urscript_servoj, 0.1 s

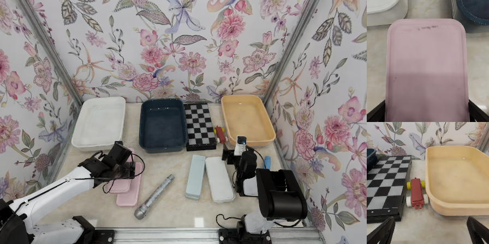R joints -3 90 15 58 -2 -2, 372 -314 99, 96 -1 -28, 0 -100 1, 94. L joints -34 69 44 -40 -18 -31, 252 199 107, 50 5 -87, 3 -100 -4, 88. Camera -138 -58 888, 64 -1 -77, -1 -100 1
servoj([-0.0496, 1.5656, 0.2595, 1.0191, -0.0379, -0.0341]) # right
rq_move(0) # right
servoj([-0.5939, 1.2029, 0.7624, -0.7064, -0.3198, -0.5405]) # left
rq_move(16) # left

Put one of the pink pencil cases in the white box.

servoj([-0.5882, 1.1988, 0.7753, -0.7123, -0.2692, -0.5174]) # left
rq_move(127) # left
